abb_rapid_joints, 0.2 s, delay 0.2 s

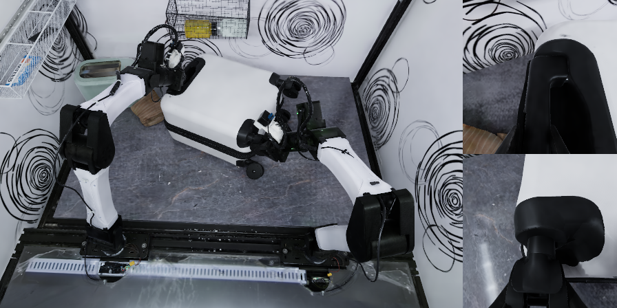R joints 13 75 52 -33 -40 -40, 284 -132 182, 28 72 -63, 92 -39 -4, 43. L joints -14 115 97 -21 7 6, 550 153 201, 72 -30 -63, -39 -92 0, 29. Camera -176 -43 894, 51 0 -86, 3 -100 2
T_ROB_R: MoveAbsJ [12.8,75.3,52.1,-32.5,-40.1,-40.4], vmax, fine, tool0;
T_ROB_R: g_MoveTo 42.8;
T_ROB_L: MoveAbsJ [-13.7,115.3,97.0,-20.8,7.0,6.4], vmax, fine, tool0;
T_ROB_L: g_MoveTo 28.9;

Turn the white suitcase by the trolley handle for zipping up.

T_ROB_R: MoveAbsJ [12.1,76.6,53.3,-33.5,-39.3,-42.9], vmax, fine, tool0;
T_ROB_R: g_MoveTo 36.1;
T_ROB_L: MoveAbsJ [-13.0,113.6,95.6,-21.7,7.2,6.4], vmax, fine, tool0;
T_ROB_L: g_MoveTo 22.4;
